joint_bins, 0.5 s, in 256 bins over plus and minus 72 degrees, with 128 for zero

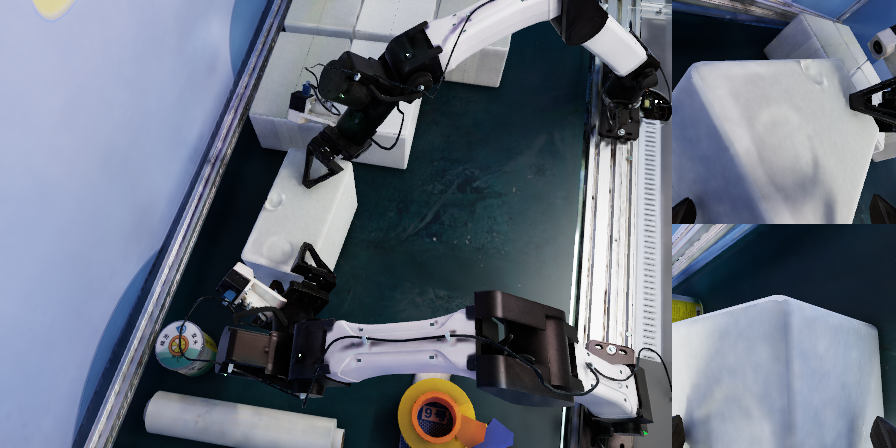R joints 32 135 119 -28 -8 54, 519 45 135, 52 48 -71, -13 -78 -62, 96. L joints 10 129 99 -30 65 9, 516 235 143, 35 -86 -36, -51 -50 70, 96. Camera 304 477 896, 19 -40 -90, -96 -25 -10

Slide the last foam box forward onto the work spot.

131 127 128 134 121 129 255 124 128 128 125 135 128 253
